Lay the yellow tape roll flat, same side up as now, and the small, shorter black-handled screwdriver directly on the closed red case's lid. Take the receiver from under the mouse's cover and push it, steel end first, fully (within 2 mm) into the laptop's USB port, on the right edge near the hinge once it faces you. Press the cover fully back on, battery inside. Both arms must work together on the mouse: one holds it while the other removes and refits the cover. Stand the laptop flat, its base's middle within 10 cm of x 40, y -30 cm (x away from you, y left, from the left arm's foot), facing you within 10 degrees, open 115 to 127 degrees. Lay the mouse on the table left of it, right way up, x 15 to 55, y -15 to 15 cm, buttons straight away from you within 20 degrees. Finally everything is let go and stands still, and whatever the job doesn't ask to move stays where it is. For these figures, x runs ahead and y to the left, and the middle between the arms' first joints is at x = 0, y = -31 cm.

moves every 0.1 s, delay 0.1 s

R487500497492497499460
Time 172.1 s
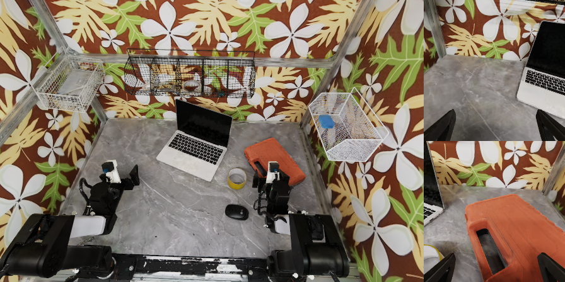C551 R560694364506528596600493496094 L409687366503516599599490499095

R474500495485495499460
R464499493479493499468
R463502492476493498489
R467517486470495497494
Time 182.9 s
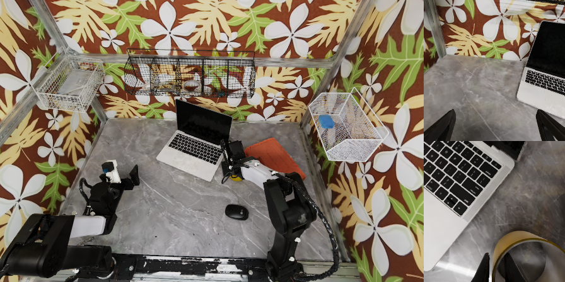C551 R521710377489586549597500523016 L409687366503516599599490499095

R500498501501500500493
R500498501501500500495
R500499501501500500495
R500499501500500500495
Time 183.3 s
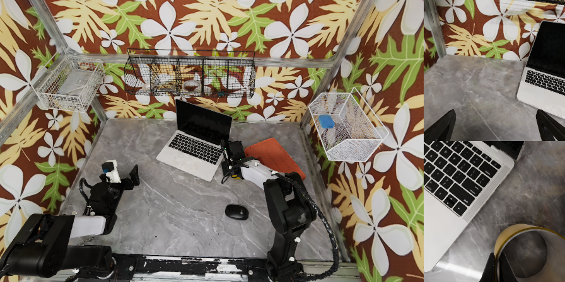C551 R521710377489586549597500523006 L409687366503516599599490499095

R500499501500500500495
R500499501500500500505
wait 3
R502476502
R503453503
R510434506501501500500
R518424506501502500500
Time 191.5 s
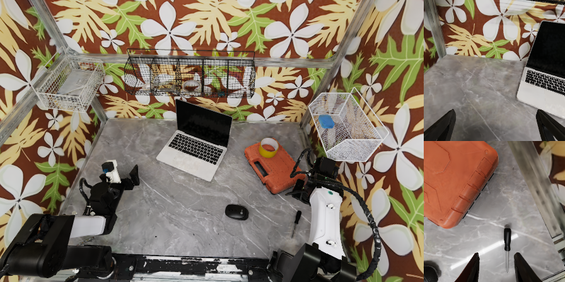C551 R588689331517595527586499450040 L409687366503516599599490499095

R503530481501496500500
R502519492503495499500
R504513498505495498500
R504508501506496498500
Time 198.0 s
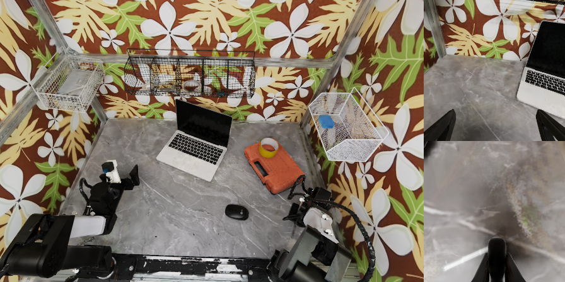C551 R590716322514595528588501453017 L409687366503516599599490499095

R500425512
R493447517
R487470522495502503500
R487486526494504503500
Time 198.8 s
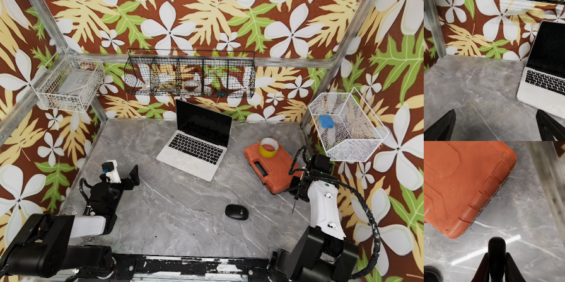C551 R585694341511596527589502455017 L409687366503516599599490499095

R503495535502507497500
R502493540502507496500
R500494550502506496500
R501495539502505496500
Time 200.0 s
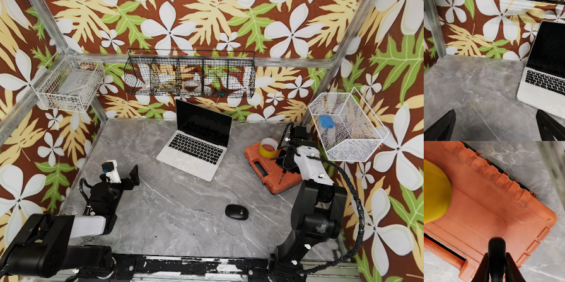C551 R581696368514596525586501449017 L409687366503516599599490499095

R503506519503503497500
R504504519504503496500
R504504519503503496500
R504504519503502496500
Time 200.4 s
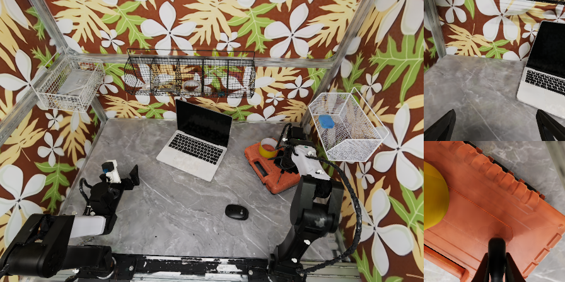C551 R581699370514596524586501449017 L409687366503516599599490499095

R504504519503502496500
R504502517504502497500
R505500515504502497500
R505498513504502497500
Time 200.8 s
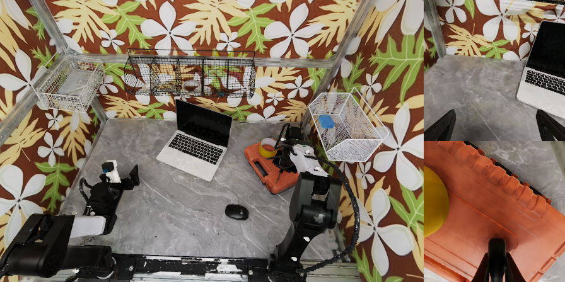C551 R581701372514596524586500448017 L409687366503516599599490499095

R504498512503502497500
R504498511503502497500
R504498510502502497500
R504499509502502497500
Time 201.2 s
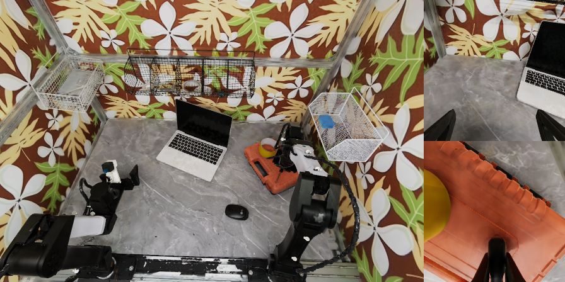C551 R581701373515596525585500448017 L409687366503516599599490499095

R503499507502501498500
R502499503
hold
hold
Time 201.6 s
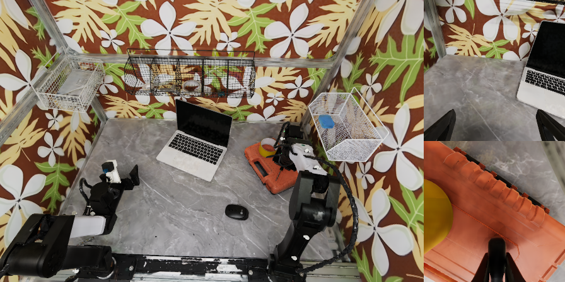C551 R582700375517595527585500447017 L409687366503516599599490499095

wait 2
R499503500
R500506500
R499507499
R499510498
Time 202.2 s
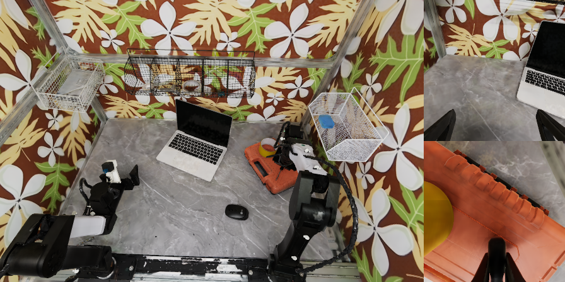C551 R582700375518594528585500447017 L409687366503516599599490499095

R499513497
R499515495
R499516495
R498516495
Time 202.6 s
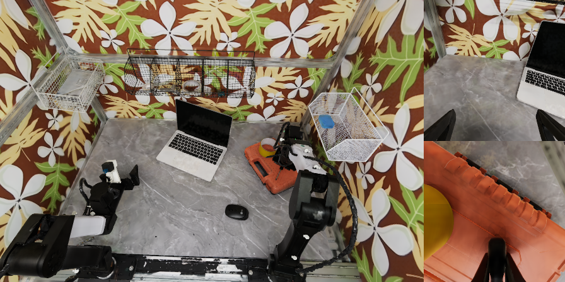C551 R582702376518594529585500447017 L409687366503516599599490499095

R499514495
R499515495
R500500500500500500500
R500500500
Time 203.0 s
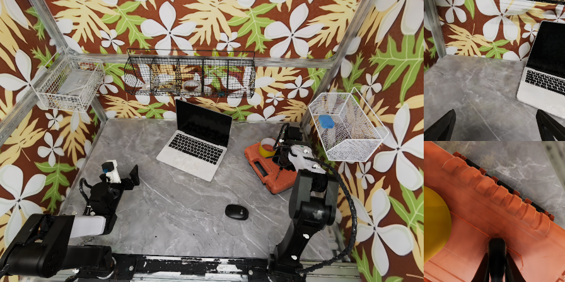C551 R582703377518594530585500447017 L409687366503516599599490499095

hold
hold
R500501498
R499502498
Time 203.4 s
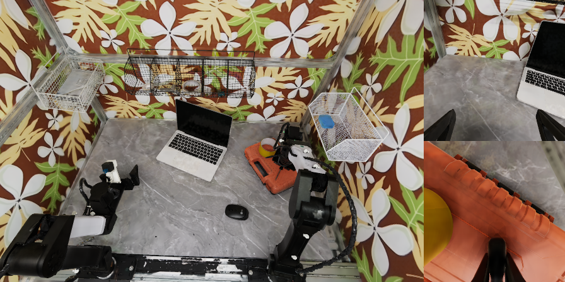C551 R582703377518594530585500447018 L409687366503516599599490499095

R499502497
R500501497
R500501498
hold
hold
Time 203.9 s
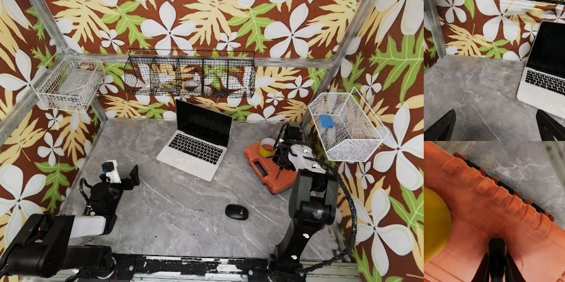C551 R582703377518594529585500447018 L409687366503516599599490499095

hold
hold
R500500500501500500517
R500500500501500500517
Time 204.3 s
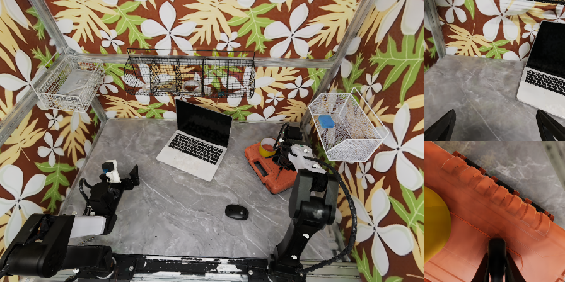C551 R582703377518594529585500447022 L409687366503516599599490499095

R500501500500500500512
hold
hold
hold
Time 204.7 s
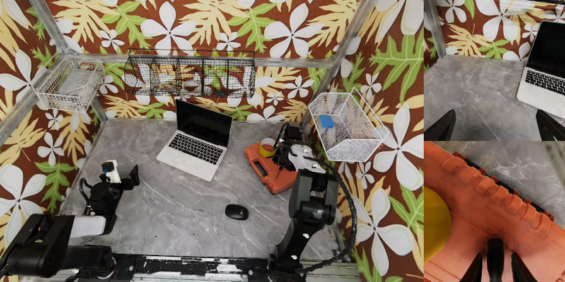C551 R582703377518594529585500447034 L409687366503516599599490499095

R497486496500499500500
R494472492500497500500
R492458489500496500500
R485458484499488499540 L505506501493501496483
R478463480499480498540 L510511502486502491483
R472477474496474498529 L514515502480502488490
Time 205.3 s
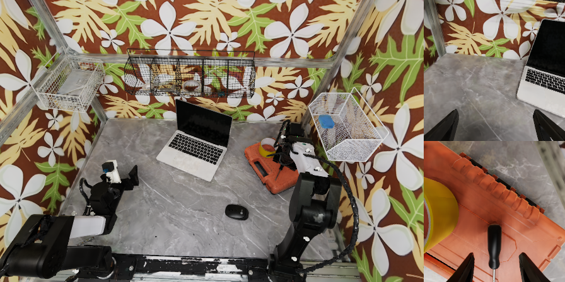C551 R581696374518594528587499451062 L409688366503518598599489499083

R470488471494472498508 L517519500476501486500
R471496469493471498500 L518529495471501486500
R471497470493470498500 L517534491467500486500
R471494471494470499500 L516533487467498486500
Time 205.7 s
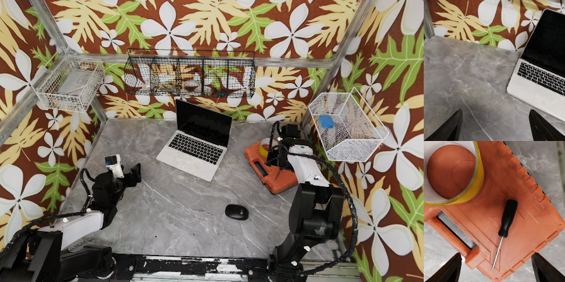C551 R573692368514595527596494474080 L414689368508534594597477500079

R471492472494470499500 L516529485467497487500
R471493471494470499500 L517526481468496488500
R471494470494469499500 L516524479468495489500
R471495469494469499500 L515523475467494490500
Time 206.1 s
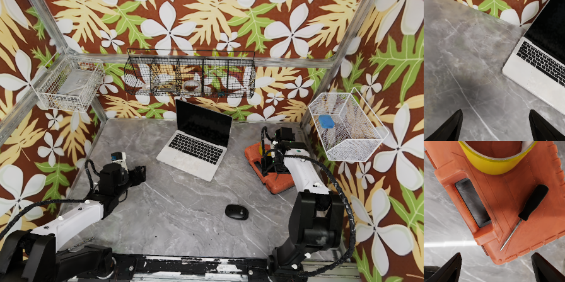C551 R565691361508597524599491505080 L420694366512560579594467511079

R471495469493470499500 L513523473466493491500
R471495469493470499500 L512522470466492493500
R472497468493470499500 L512519467466491494500
R472499466493470499500 L511516464466490496500
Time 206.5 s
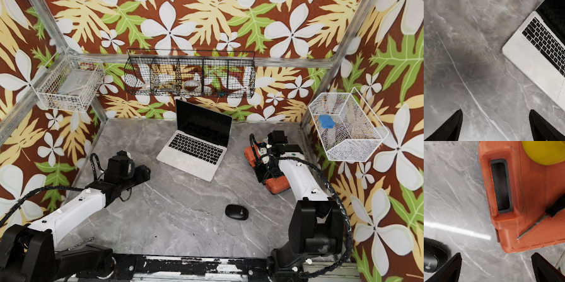C551 R558691356505598520595489530080 L425697362513576563591465523079

R472499465493470500500 L509513463466490497500
R472500466493471500500 L507511460466489499500
R472502466493471500500 L506509458466488501500
R471505464492471499500 L505506455466487503500
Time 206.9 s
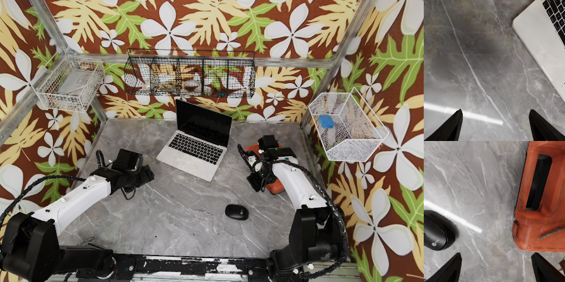C551 R550691348502599515582490556080 L429698355512590541587471539079

R471507463492471499500 L504503454466487504500
R471509463492471500500 L501499452467486506500
R472511463493472500500 L500497451467485508500
R474512464493474500500 L497498459474489507500
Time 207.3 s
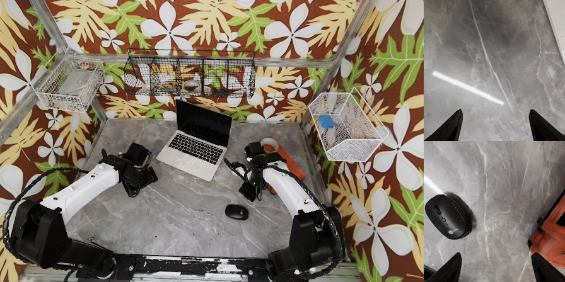C551 R540695341501600509563492577080 L432697347506598518583485553079

R476511468494476500500 L494500468481492506500
R480509473495480501500 L492502475487495505500
R487505481497487502500 L493501481490497504500
R489504484497489502500 L495501486492498503500
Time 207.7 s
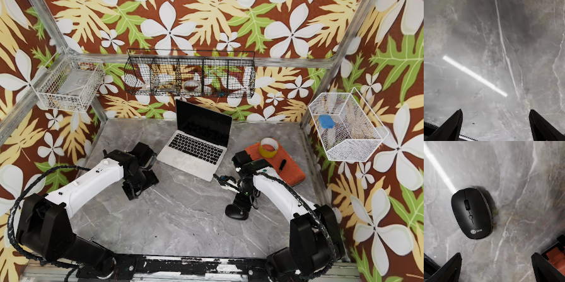C551 R533699333502600503543496590080 L433697342502600505580495560079

R490503485497491502500 L495501488493498503500
R489504484497490502500 L496500490495499502500
R490504484497491502500 L497500492496499502500
R491504485497492502500 L498500495
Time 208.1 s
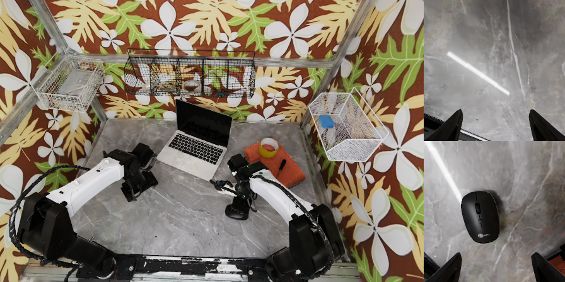C551 R530700331502600502536497593080 L431697339500600501579500561079

R491504486497493502500 L500500498
R492504486497493502500
R492504486496493501500
R494503488496494501500
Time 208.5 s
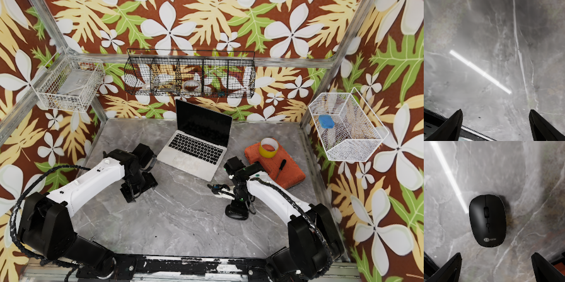C551 R528702329502600502530497595080 L431697338499600499579502562079

R496502489497496502500
R498502491497498502500
R498502491497498501500
R498501491497498501500
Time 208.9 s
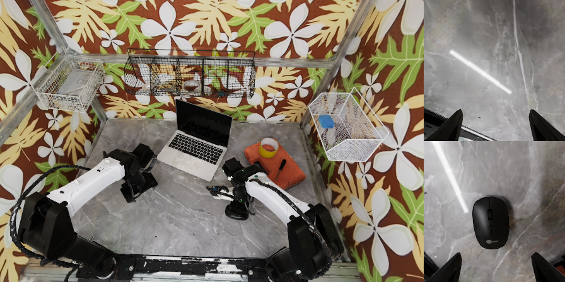C551 R527702329502600502528497596080 L431697338499600499579502562079

R498501491496498501500
R499501491497498501500
R500501492497499501500
R501500494
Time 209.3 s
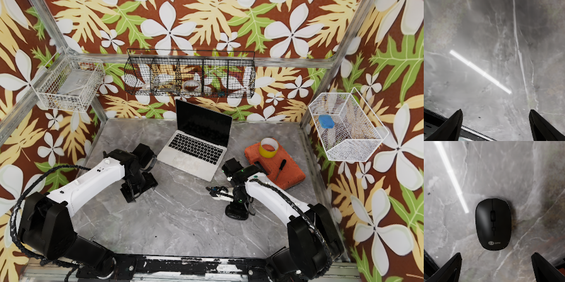C551 R526702328501600501526499596080 L431697338499600499579502562079

R501499496
R501498499
R501498500
hold
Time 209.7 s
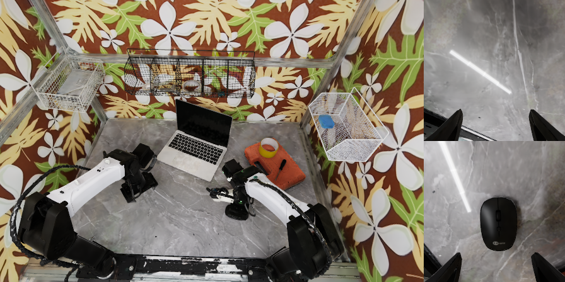C551 R527703326501600498526501597080 L431697338499600499579502562079

R500498501
hold
hold
hold
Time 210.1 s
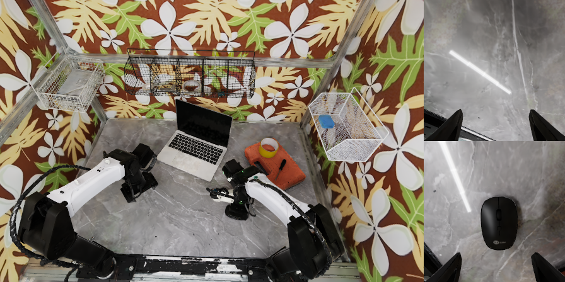C551 R527702326501600499526501597080 L431697338499600499579501562079

hold
R499512502501499500500
R498521503501498500500
R498528503501497500500
R496528505501496500500
R495523507501497500500
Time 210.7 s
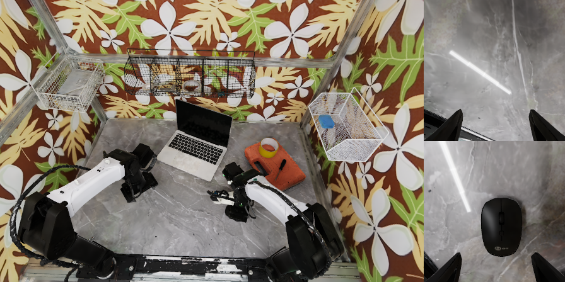C551 R527708325501600498524501597080 L431697338499600499579501562079

R495520507
R496518506
R498518503
R498518502
